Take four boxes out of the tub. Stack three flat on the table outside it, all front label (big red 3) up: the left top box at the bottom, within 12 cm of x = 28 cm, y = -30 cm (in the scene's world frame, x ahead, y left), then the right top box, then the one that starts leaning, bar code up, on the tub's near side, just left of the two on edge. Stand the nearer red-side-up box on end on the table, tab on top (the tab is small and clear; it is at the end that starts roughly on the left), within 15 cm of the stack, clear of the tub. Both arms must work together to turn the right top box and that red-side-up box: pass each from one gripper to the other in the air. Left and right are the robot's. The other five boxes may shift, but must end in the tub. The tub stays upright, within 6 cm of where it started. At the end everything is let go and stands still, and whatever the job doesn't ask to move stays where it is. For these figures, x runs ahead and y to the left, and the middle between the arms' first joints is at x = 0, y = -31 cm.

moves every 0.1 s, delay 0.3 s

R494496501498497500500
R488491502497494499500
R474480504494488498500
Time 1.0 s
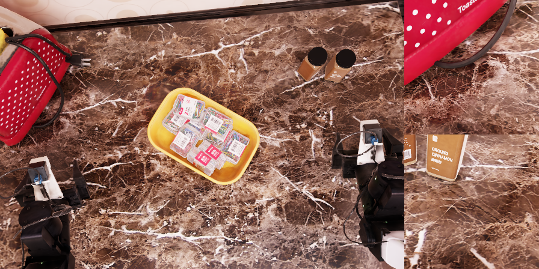C577 R585720298508547588597477503089 L414720280476545586597512521089

R462467507493482497500
R454466507492479497500
R454475502488479497500
R463491496487483496500
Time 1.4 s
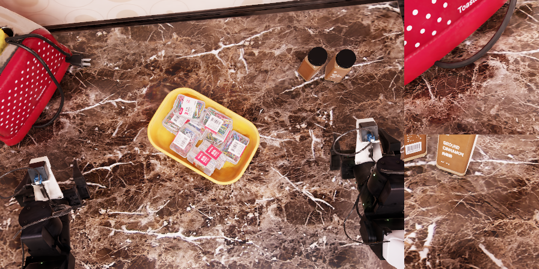C577 R580716299502551586596476512089 L414720280476545586597512521089

R462496495486483496500
R459495496487483496500
R459493499489483497500
R457498499489483497490
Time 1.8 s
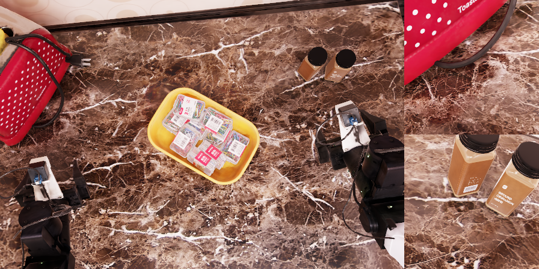C577 R566708302487560579591476534089 L414720280476545586597512521089

R457504498489484497490
R454505499489484497495
R452503500490484497493
R452502501490484497493
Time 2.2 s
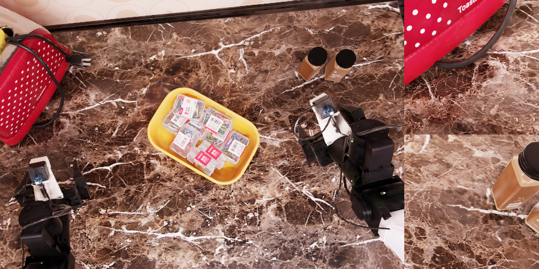C577 R553706303476567570583477550080 L414720280476545586597512521089

R452502500490484497500
R466503498492488498500
R466504497492488498494
R464504498492487498494
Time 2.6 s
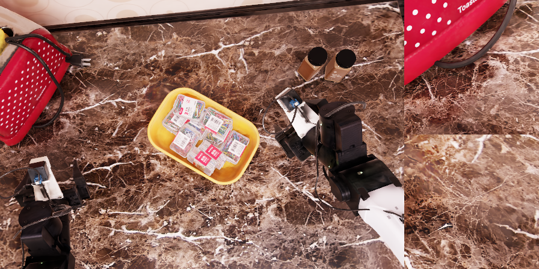C577 R540706305469573561575480563073 L414720280476545586597512521089

R454502501491485498500
R464502498493487498500
R465503496492487498493
R464504495491487497493
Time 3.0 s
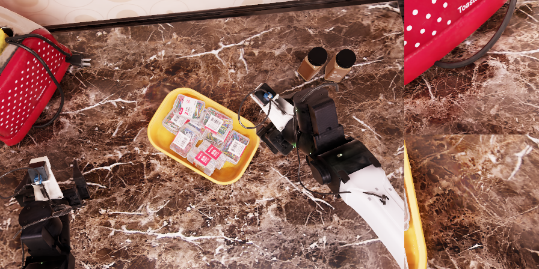C577 R529707307464578552567483572068 L414720280476545586597512521089

R458503498491486498500
R464504494492488498500
R472506491492489498495
R478505492493491498495
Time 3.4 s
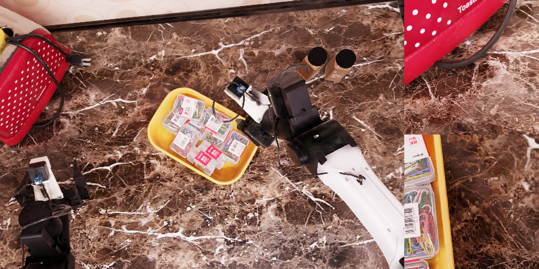C577 R517707310460581543558486581061 L414720280476545586597512521089

R479504495494491498500
R480503494494492499500
R483503493495493499500
R485503492495494499500
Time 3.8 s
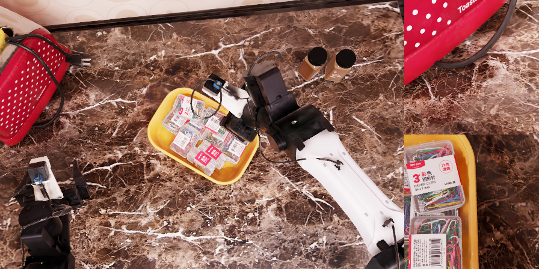C577 R509708310458584534550490586057 L414720280476545586597512521089

R488503492496495499500
R488503494496495499500
R488503494496495499500
R486502495496494500500
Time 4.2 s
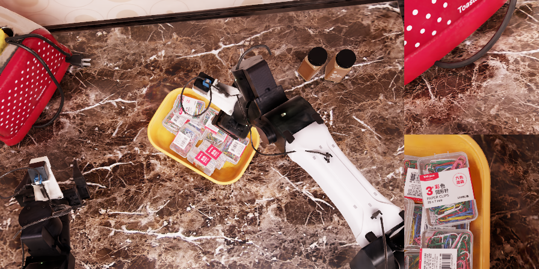C577 R506708310457585531547492588057 L414720280476545586597512521089

R488502494496495500500
R491503493497496500500
R493503493497497500500
R494502493498497500500
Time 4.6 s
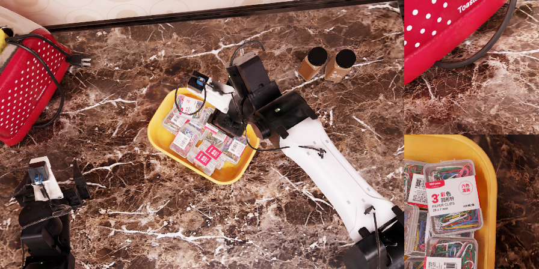C577 R504708310457586528545493589057 L414720280476545586597512521089

R494502494498497500500
R494502494498497500500
R495502495498497500500
R497501497
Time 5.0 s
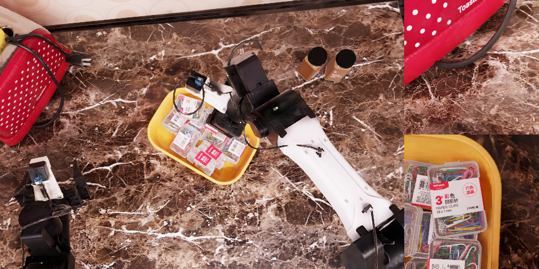C577 R503709310457586527544494590057 L414720280476545586597512521089

hold
hold
hold
hold
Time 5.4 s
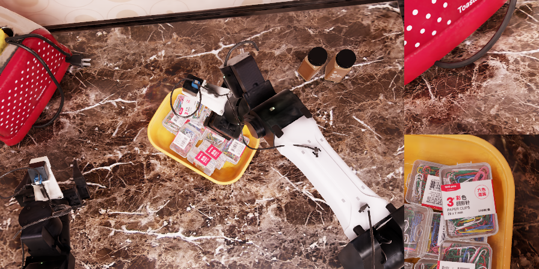C577 R502709309456586525542495591057 L414720280476545586597512521089

hold
R495502502
R491504504
R481509506501500501500
R474514507
R469516509501501502500
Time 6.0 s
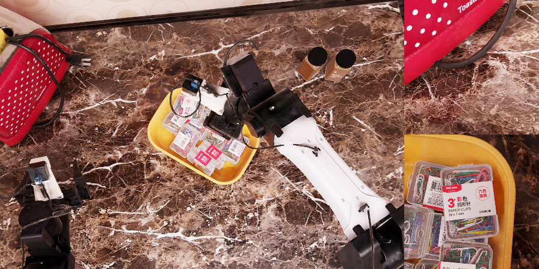C577 R501709309456586525541495591057 L414720280476545586597512521089

R467515512502502503500
R470514514502502503500
R473512515502503503500
R482507513502503502500
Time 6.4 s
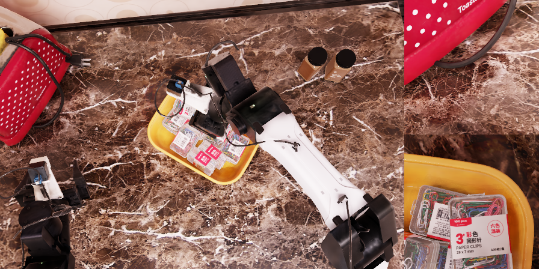C577 R491716311454586523538496592057 L414720280476545586597512521089

R492508510502503501500
R498510509502503500500
R501510511502503500500
R502513512501503500500
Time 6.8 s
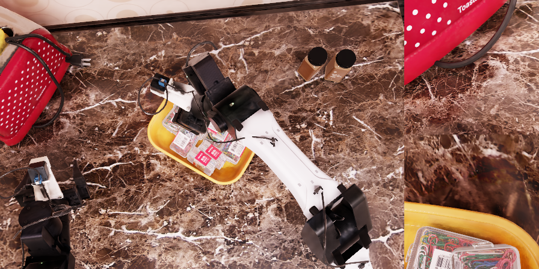C577 R485719314452585523538496592057 L414720280476545586597512521089

R503513511501503500500
R503510511502503501500
R502507509503503501500
R502509507502503501500
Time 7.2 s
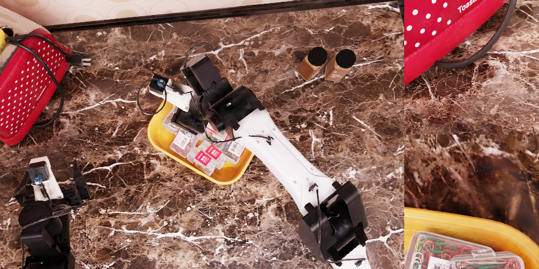C577 R484723314453585523538497592057 L414720280476545586597512521089

R504510505501503500500
R505509505501503500500
R504510504501503500500
R505511503501503500500
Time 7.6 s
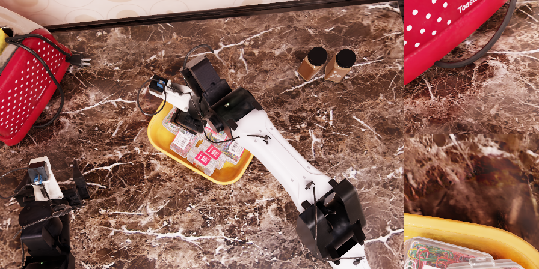C577 R484725315452584523538496592057 L414720280476545586597512521089

R506510501500503499500
R507509499499503498500
R508507499498503498500
R508506499498503498500
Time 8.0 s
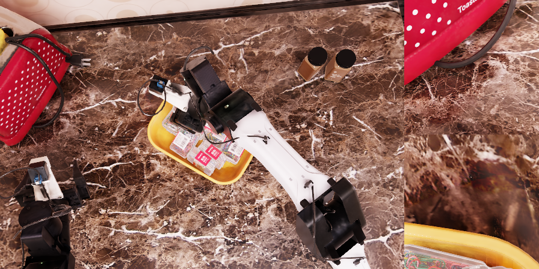C577 R483726316450583526538494592057 L414720280476545586597512521089

R508506499498503498500
R508506499498503498500
R508506499498503498480
R508505499498503498480
R507505496497502498489
